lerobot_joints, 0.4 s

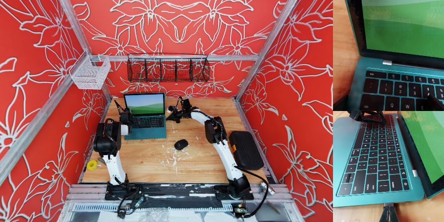R joints 23 156 127 -23 -54 -45, 503 55 20, 1 88 -47, 100 -2 -2, 0. L joints 5 113 54 18 2 -8, 480 332 19, 75 3 -66, 14 -98 12, 96. Camera -137 67 870, 65 0 -76, 0 -100 0
{"right_j1.pos": 23.3, "right_j2.pos": 155.7, "right_j3.pos": 126.7, "right_j4.pos": -23.4, "right_j5.pos": -54.3, "right_j6.pos": -45.4, "right_grip.pos": 0, "left_j1.pos": 4.7, "left_j2.pos": 113.1, "left_j3.pos": 53.9, "left_j4.pos": 17.7, "left_j5.pos": 1.7, "left_j6.pos": -7.7, "left_grip.pos": 100}

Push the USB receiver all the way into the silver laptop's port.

{"right_j1.pos": 26.0, "right_j2.pos": 156.5, "right_j3.pos": 128.9, "right_j4.pos": -21.2, "right_j5.pos": -55.1, "right_j6.pos": -44.4, "right_grip.pos": 0, "left_j1.pos": 1.2, "left_j2.pos": 112.9, "left_j3.pos": 54.8, "left_j4.pos": 16.9, "left_j5.pos": 4.9, "left_j6.pos": -9.3, "left_grip.pos": 100}
